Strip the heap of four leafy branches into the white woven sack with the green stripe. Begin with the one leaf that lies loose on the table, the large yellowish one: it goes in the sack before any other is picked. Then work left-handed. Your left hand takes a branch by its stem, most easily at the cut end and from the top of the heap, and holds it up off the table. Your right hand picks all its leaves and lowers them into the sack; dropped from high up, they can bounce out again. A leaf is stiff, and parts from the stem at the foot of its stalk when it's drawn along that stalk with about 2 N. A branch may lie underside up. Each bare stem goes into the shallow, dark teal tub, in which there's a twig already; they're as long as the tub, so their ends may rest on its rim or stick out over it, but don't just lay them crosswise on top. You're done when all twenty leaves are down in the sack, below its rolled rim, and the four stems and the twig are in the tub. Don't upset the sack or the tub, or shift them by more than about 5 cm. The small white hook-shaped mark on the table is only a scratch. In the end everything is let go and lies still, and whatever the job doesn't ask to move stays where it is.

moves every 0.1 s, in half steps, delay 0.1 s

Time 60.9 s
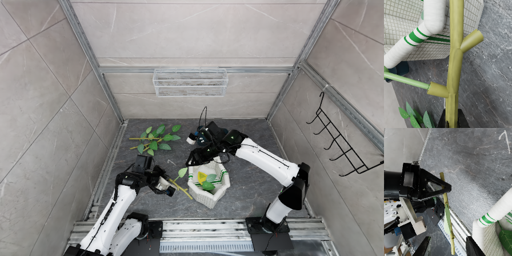C550 R496665335430570488558566547037 L472692331553578533455560434009

R502506500
R502504500
R502504500
hold
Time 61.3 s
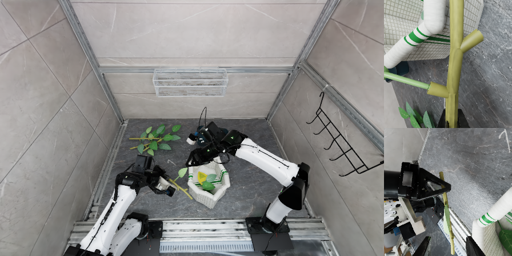C550 R497665335430570487558566547037 L472692331553578533455560434009

hold
hold
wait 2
R489512493492500495500
R479524488483500489500
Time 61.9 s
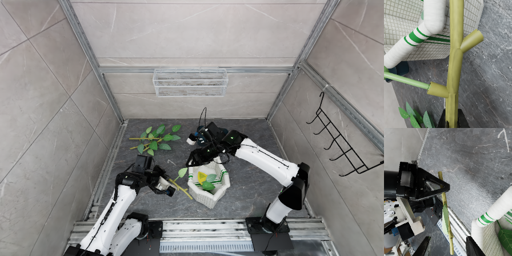C550 R497666335431571487559566547037 L472692331553578533455560434009

R468536481479500488500
R464538477481502490500
R468528477488502495500
R470518481494502501500
